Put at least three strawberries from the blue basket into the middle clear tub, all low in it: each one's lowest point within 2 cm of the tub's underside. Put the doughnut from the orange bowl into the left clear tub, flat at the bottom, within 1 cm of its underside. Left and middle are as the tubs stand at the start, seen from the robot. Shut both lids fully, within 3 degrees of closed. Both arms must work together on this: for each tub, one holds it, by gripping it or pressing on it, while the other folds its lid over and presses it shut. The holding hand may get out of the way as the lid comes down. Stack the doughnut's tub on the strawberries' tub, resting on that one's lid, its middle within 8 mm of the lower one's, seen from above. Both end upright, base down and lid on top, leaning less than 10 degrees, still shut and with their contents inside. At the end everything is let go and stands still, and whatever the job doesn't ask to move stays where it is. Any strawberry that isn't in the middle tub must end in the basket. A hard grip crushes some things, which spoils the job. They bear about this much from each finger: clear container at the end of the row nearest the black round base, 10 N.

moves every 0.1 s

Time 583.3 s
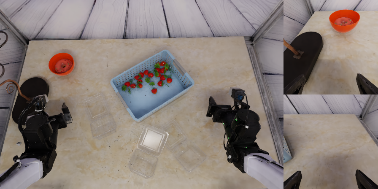C569 R581669313508544589600495493087 L413674305473548583596511525087

L501498507497499499460
L501496514495498498460
L502492522493496498466
L502491524492495497486
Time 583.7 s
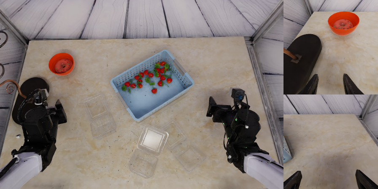C569 R581669313508544589600495493087 L414672310474551582596510525038

L501496521489494497493
L500501518487493497500
L499503517486493497500
L500502517486493498500
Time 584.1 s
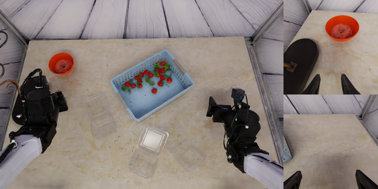C569 R581669313508544589600495493087 L415669319472559576596509528034

L499501517486493498500
L500501518487493498500
L499501517487493498500
L499502516486493498500
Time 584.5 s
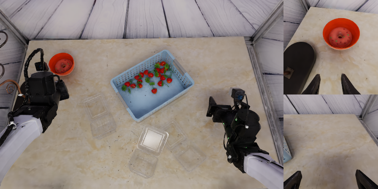C569 R581669313508544589600495493087 L415667327471567568594509532034

L499501516486493498500
L499500516486493498500
L500501515486493498500
L499502513486493498500
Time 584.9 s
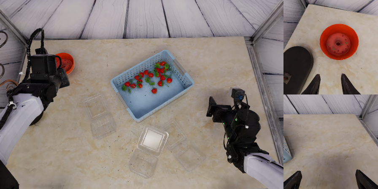C569 R581669313508544589600495493087 L415664336471574560593508535034

L499504512485493498500
L499504511485493498500
L499505511486493499500
L498506509486494499500
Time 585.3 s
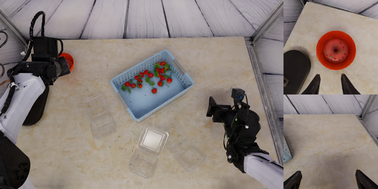C569 R581669313508544589600495493087 L416663343470580553592509539034

L498507507486494499500
L498508505487495499500
L497508499488495500500
L497510496489496500500
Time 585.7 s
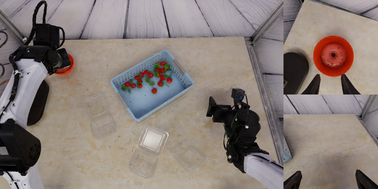C569 R581669313508544589600495493087 L416663349470584545591510541034

L497509496490496500500
L496508499491496500500
L497508498492497500500
L497509498492497500500
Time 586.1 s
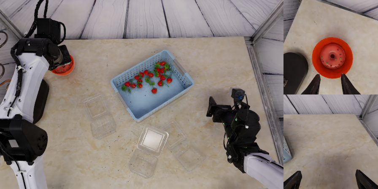C569 R581669313508544589600495493087 L416663351470586541590511542034

L497510497492497500500
L497509499493497500500
L496510494493498500500
L496510491494498500500
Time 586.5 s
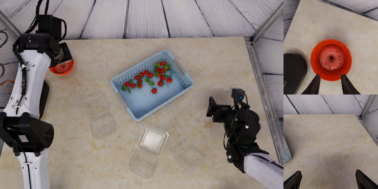C569 R581669313508544589600495493087 L416663353470588538589512543034

L496509490494498500500
L496507493496498500500
L496506494496498500500
L497506496497498500500
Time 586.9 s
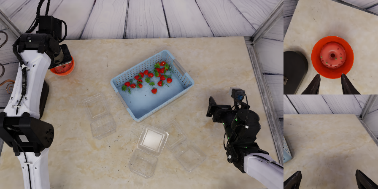C569 R581669313508544589600495493087 L416664351470589535589513543034

L497505497
L497505497
L497502498
L498500500
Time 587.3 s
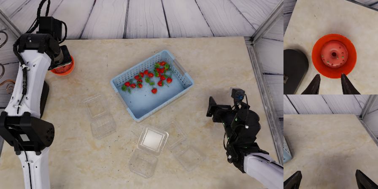C569 R581669313508544589600495493087 L415665350470590533589514544034

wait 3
L496510503500498500500
L493521505500496499500
L489533507500494498500
L487537509500493498500
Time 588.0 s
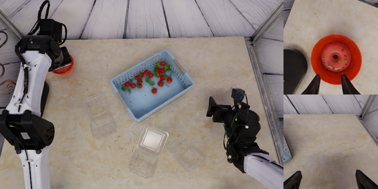C569 R581669313508544589600495493087 L413671351470590531587513547034

L489532508500494498500
L492527508500495498500
L495518509502497498500
L498506509504498498500
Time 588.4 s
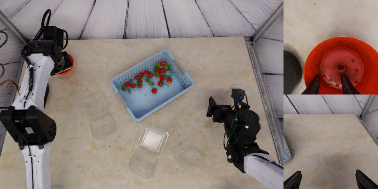C569 R581669313508544589600495493087 L410681352469591527585514552034

L498504508503499498500
L498508507502500498500
L499508505
L499509504
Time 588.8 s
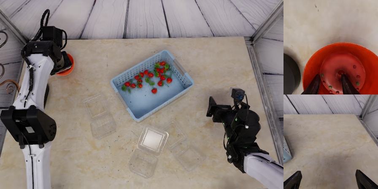C569 R581669313508544589600495493087 L409682353469591528584513553034

L500509505
L500510505
L500511505
L499511505
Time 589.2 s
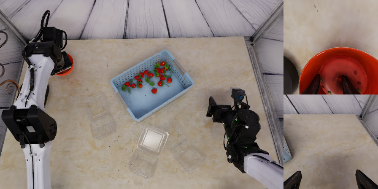C569 R581669313508544589600495493087 L408684354469591528584512553034

L499511505
L500510503
L501509502
L502508501
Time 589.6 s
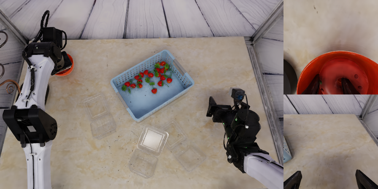C569 R581669313508544589600495493087 L408684355469591529584512553034

L501508501
L502508501
L502508501
L502507500
L502506500
L502506499
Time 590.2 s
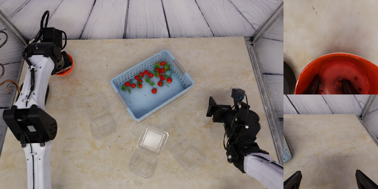C569 R581669313508544589600495493087 L408685355470591529584511553034

L502505499
L501505498
L501504498
L501504498
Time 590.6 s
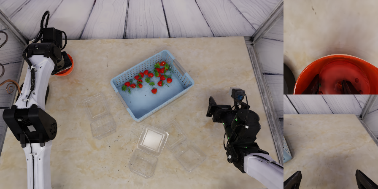C569 R581669313508544589600495493087 L407685356469590530584511553034

L502503497
L501503497
L501503497
L501503497
L501503497
L501503497
L501503497
L501503497499499500495
L501503497499499500495
L501503497499499500495
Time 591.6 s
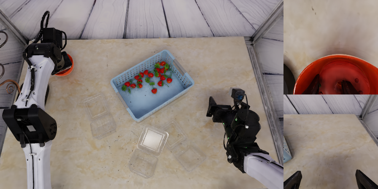C569 R581669313508544589600495493087 L407686356469590530584511553033

L501503497499500500495
L501503497499500500495
L501503497498500500509
L501503497
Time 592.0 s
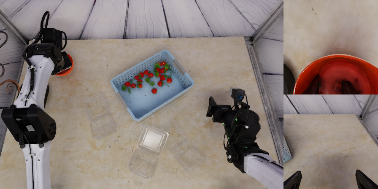C569 R581669313508544589600495493087 L407685356469590530584511553033

L502492498500499501500
L502481500502499502500
L503469500505500504500
L502457501507500505500
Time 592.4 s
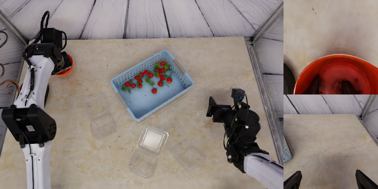C569 R581669313508544589600495493087 L407685355469590530584511552033

L505441502510500506500
L507425504513500507500
L504427505514499506500
L513417499513504505500
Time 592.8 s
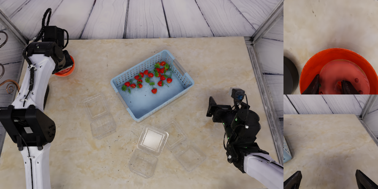C569 R581669313508544589600495493087 L410679355468589532585512551033

L508428499511503505500
L516424495510507505500
L528421486509513504500
L523430486507511504500
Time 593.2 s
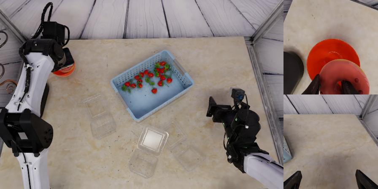C569 R581669313508544589600495493087 L416670351470589534589513544033

L531424482508515502500
L530429483509515501500
L532438474506516501500
L531441474507515501500
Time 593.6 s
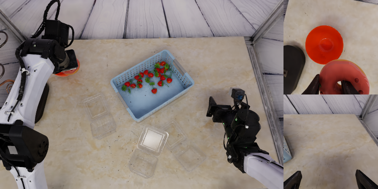C569 R581669313508544589600495493087 L426660343475590537594514530033

L529448472508515500500
L526455470508515500500
L519459476509512500500
L516461478511513499500
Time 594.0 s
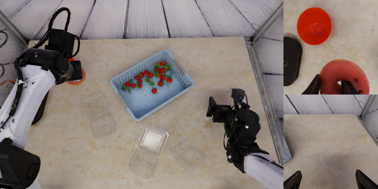C569 R581669313508544589600495493087 L434658331481592535598514516033

L515466476512513499500
L512468478511512499500
L512468480512513499500
L511471481513514498500
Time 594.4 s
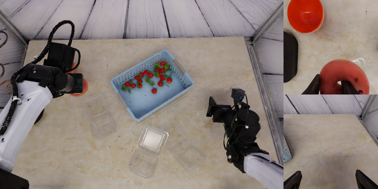C569 R581669313508544589600495493087 L437659320486593535599513504033

L509475478511513498500
L508477477511514498500
L508479478512515498500
L508483475511515498500
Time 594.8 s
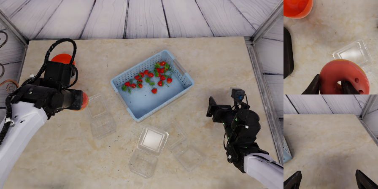C569 R581669313508544589600495493087 L438662309492593535599511493033

L507485475510516498500
L507485479511515498500
L506485483511514498500
L505484488511513498500
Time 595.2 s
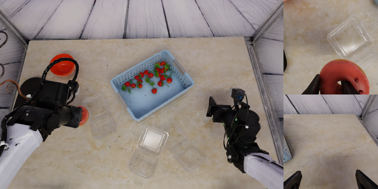C569 R581669313508544589600495493087 L438668295499594533597509478033

L504479497512510498500
L504479500511508499500
L503479501511507499500
L502480501511506499500
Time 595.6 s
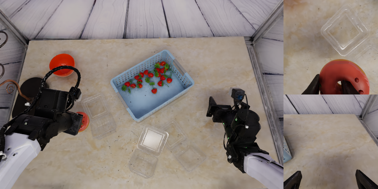C569 R581669313508544589600495493087 L439669291502594533595508470033

L502481501510505499500
L501479503511504499500
L501479504511504498500
L501479504510504498500
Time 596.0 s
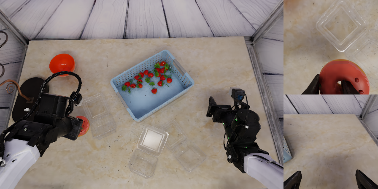C569 R581669313508544589600495493087 L440671288504594533594508467033

L500480504510504499500
L500479507510502499500
L500478508510501499500
L500477510511501499500
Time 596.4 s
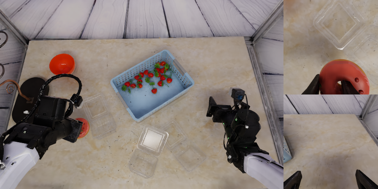C569 R581669313508544589600495493087 L440671286505594533593507465033

L500476511511501499500
L500476511510500499500
L500476511510500499500
L500479510509500499500
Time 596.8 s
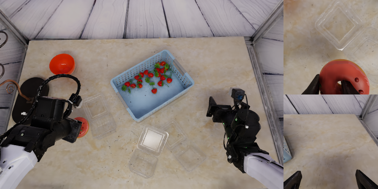C569 R581669313508544589600495493087 L440670287505593535593508464033

L500484509507500499500
L500490507504500500500
L501495505
L501497504
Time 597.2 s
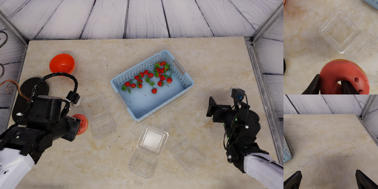C569 R581669313508544589600495493087 L440666289506591541593510465033

hold
hold
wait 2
L511503506
L521505512
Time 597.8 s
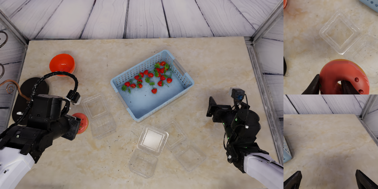C569 R581669313508544589600495493087 L441665290506591541593510464033

L532508518500501500500
L536510521
L524507515
L522509512500497499500
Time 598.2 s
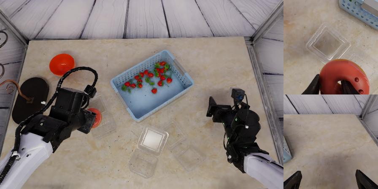C569 R581669313508544589600495493087 L452668296508591540591510460033

L522512509500497500500
L519520503500497500500
L516526495
L508528488500496500500
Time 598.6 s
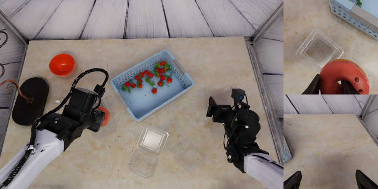C569 R581669313508544589600495493087 L458672297509591541591510460033

L504532483499496501500
L504529482499497501500
L504524484500497500500
L503520486500497500500
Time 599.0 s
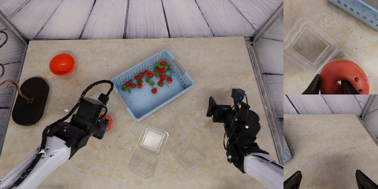C569 R581669313508544589600495493087 L461679292508591541591510461033

L502517487500497500500
L501512490
L500511490
L499511489
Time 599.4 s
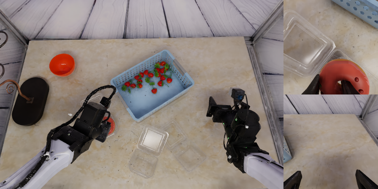C569 R581669313508544589600495493087 L462682290508591541592509461033

L499512487
L497511489
L497509490
L497510490
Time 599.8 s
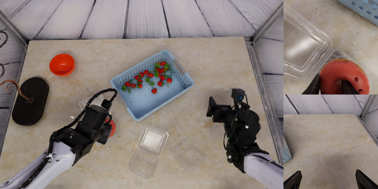C569 R581669313508544589600495493087 L463683289508591541592509461033

L498511488
L498510489
L496507492
L495505494
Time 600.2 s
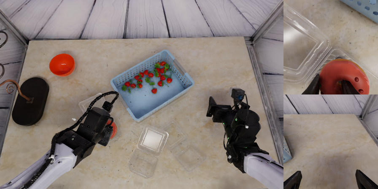C569 R581669313508544589600495493087 L464685288508591542592509461033

L495506493
L495506493
L495506493
L495505494
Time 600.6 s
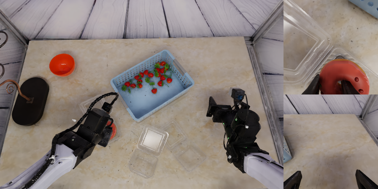C569 R581669313508544589600495493087 L463686287507591541592510462033

L497502496
L499500498
hold
hold
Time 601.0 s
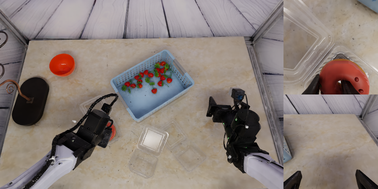C569 R581669313508544589600495493087 L462686286506591541592510463033

hold
hold
hold
R493498502497499500460 L500500500500500500514
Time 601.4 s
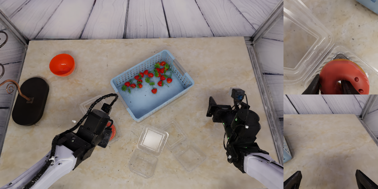C569 R581669313508545589600495494078 L462686286507591541592510463036

R487496504494497499460 L500500500500500500508
R480493507492496499466
R478488509492496499486
R478488508491497499493 L501490501
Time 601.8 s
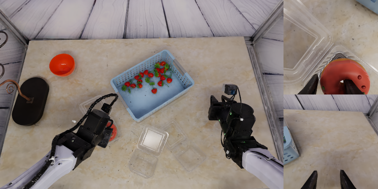C569 R575668315503551586600494499035 L462686286507591541592510463042

R478491505489497498500 L501481503
R478492504488497498500 L501466503
R477494503487497498500 L502455505
R486497501490499499500 L501465503
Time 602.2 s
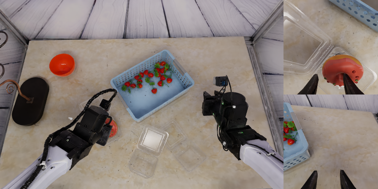C569 R568665318500558582600492505035 L463678287507590543593510463042

R485500500488499499500 L495477498499508502500
R483504500486498498500 L489489493498515503500
R475501504485497498500 L486491491499522503500
R472499504485496498500 L484490492500525502500
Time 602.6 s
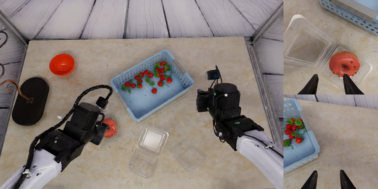C569 R562663319498565576599492510035 L461670288510589545589512457042

R472502502484496498500 L485493490500528502500
R473505501482496497500 L488495489500530502500
R472507500481496497500 L489496488500531502500
R471507499481496497500 L490496488501532501500
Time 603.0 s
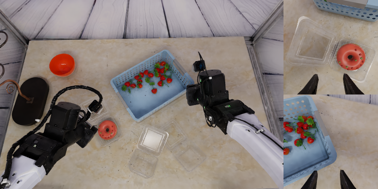C569 R550662323495576565598492518035 L454666287520587544575515436042

R471508497481495497500 L490496488501532500500
R470509496481495497500 L490496488501533500500
R469511495480495497500 L491496487501533499500
R469512494480494497500 L492494487501534499500
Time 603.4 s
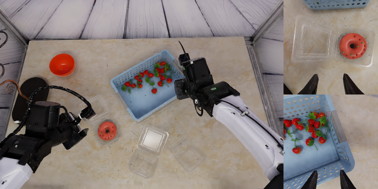C569 R540662326493584553596492525035 L448665285529587540557518420042

R469513493480494498500 L493491488502534498500
R470514492479494497500 L494488490504534497500
R470515491479494497500 L494487491504533497500
R472516489480495497500 L495490490502532497500
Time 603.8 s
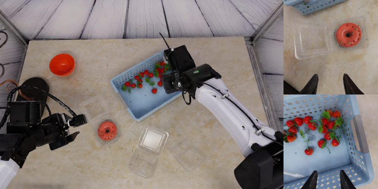C569 R529665329492591540594494532035 L442662283537586535534522409042

R482515485483496497500 L500494491501526496500
R486514484484497497500 L500494490500524496500
R489512486486497497500 L500495490500522495500
R487511490488497498500 L499493492500520495500
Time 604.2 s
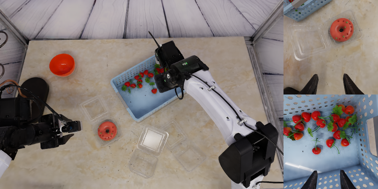C569 R524667329492595530593496536035 L439661282542586528515525404042

R489511489489498498500 L501494493500517495500
R491511488489498498500 L502494493499515494500
R492510489490498498500 L502495493499514494500
R492509490491498498500 L500494494499513494500
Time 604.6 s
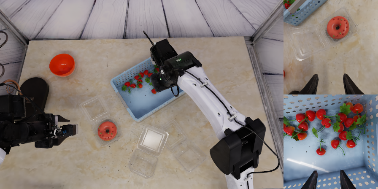C569 R521669329493597524592497538035 L437660281545586525502527404042

R492509489491498498500 L501494493499513494500
R491509489491497498500 L501494494499513494500
R493508489492498498500 L503495494498511494500
R496507489493498498500 L505496495497507494500
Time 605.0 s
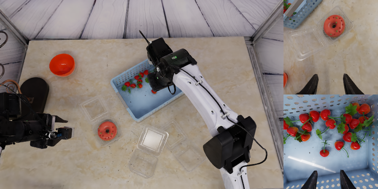C569 R518670329493597521592498540035 L436660281547586522493528404042

R499506488493499498500 L506496495497505493500
R500505490494499499500 L506496496497503493500
R499505491495499499500 L506496497497502493500
R499506491495499499500 L506496498497501493500
